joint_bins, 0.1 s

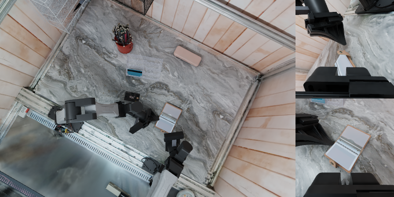R joints -7 45 18 -31 -28 -33, 178 -267 27, 52 41 -75, 58 -82 -4, 0. L joints -55 123 56 40 35 69, 248 -157 19, -5 -93 -37, -59 32 -74, 0. Camera 188 -124 1182, 12 6 -99, 47 -88 0

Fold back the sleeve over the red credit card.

129 128 128 128 128 128 0 127 128 126 133 125 120 0
